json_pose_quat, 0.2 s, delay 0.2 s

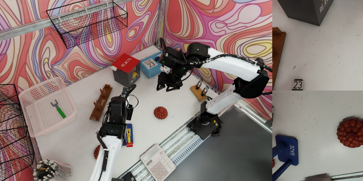R 211 -128 237, 21 28 -94, -45 -82 -34, 50. L 283 68 182, 64 -49 -59, -70 -70 -17, 41. Camera -49 218 805, 48 -33 -81, -59 -81 -1
{"right": {"position": [0.211, -0.128, 0.237], "rotation": [0.162, -0.953, 0.248, -0.068], "gripper": 0.050}, "left": {"position": [0.283, 0.068, 0.182], "rotation": [0.099, 0.807, -0.377, 0.444], "gripper": 0.041}}

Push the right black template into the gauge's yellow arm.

{"right": {"gripper": 0.051}, "left": {"position": [0.318, 0.127, 0.090], "rotation": [0.109, 0.865, -0.406, 0.275], "gripper": 0.049}}
